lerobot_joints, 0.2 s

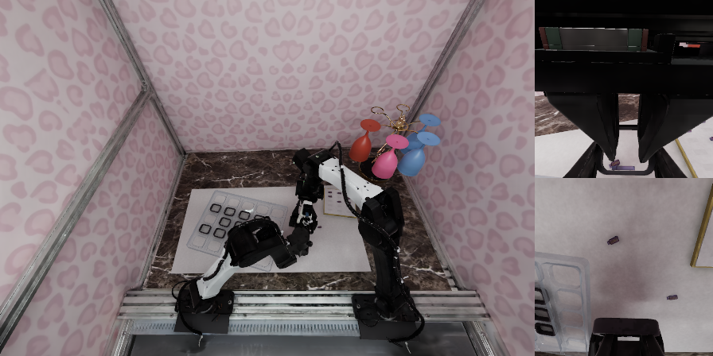R joints 33 123 111 -75 -5 40, 352 -60 112, -2 10 -99, -13 -99 -10, 20. L joints -63 131 53 82 -54 8, 341 -56 106, 99 -14 1, -14 -99 -7, 47. Camera -117 36 887, 60 6 -79, 4 -100 -5
{"right_j1.pos": 32.6, "right_j2.pos": 122.9, "right_j3.pos": 111.1, "right_j4.pos": -75.2, "right_j5.pos": -5.1, "right_j6.pos": 40.3, "right_grip.pos": 22, "left_j1.pos": -62.5, "left_j2.pos": 131.0, "left_j3.pos": 53.1, "left_j4.pos": 81.8, "left_j5.pos": -54.3, "left_j6.pos": 8.0, "left_grip.pos": 50}

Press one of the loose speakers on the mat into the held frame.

{"right_j1.pos": 32.7, "right_j2.pos": 121.9, "right_j3.pos": 111.4, "right_j4.pos": -76.2, "right_j5.pos": -6.2, "right_j6.pos": 40.5, "right_grip.pos": 22, "left_j1.pos": -62.4, "left_j2.pos": 131.7, "left_j3.pos": 53.3, "left_j4.pos": 79.7, "left_j5.pos": -54.7, "left_j6.pos": 7.9, "left_grip.pos": 4}
